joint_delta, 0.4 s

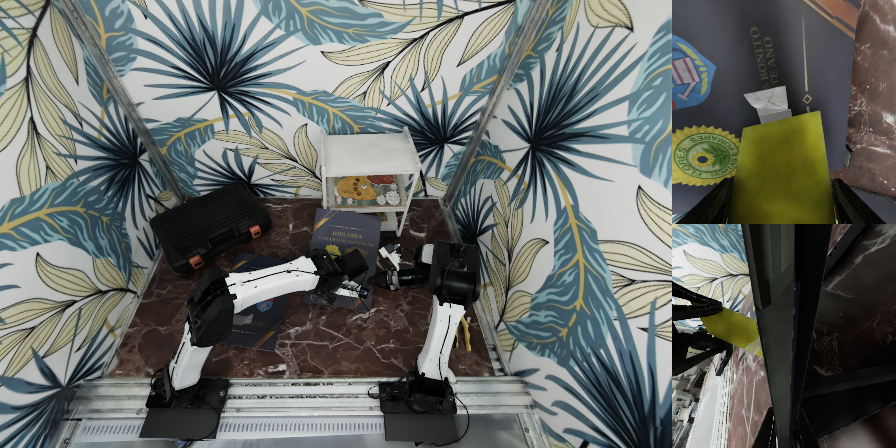R joints -10 125 71 -64 -70 -63, 322 -197 59, 0 96 -29, 54 -24 -81, 14. L joints -60 121 103 -60 -25 47, 288 -55 109, 43 4 -90, -87 27 -41, 69. Camera -116 -67 895, 63 -1 -78, 2 -100 3

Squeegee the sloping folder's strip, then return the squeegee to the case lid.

R498506500518527502486 L500500499504501504486
